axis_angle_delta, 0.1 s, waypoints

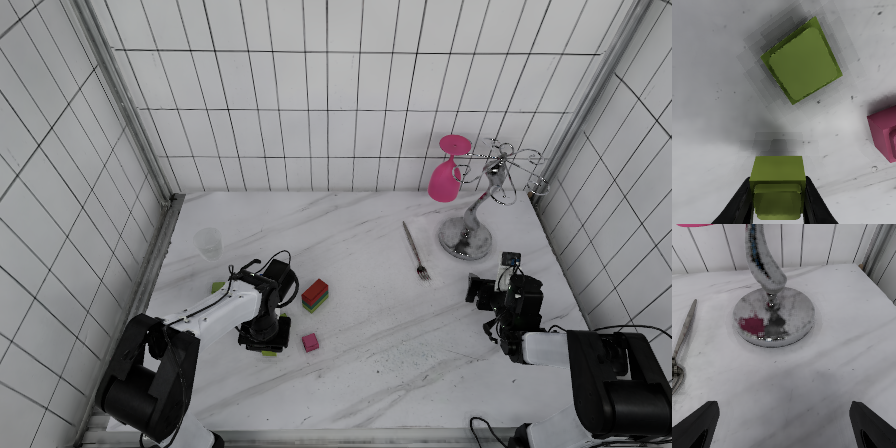R 394 -328 78, 90 -7 -43, -9 -100 -3, 94. L 238 202 41, -1 1 -100, -6 -100 -1, 31. Camera -130 60 897, 65 -1 -76, 0 -100 1

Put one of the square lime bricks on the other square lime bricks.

right position: 0.0 0.0 0.0
left position: 6.3 -1.6 3.4; rotation: 0.00 0.00 1.00 28.1; gripper: 0.0
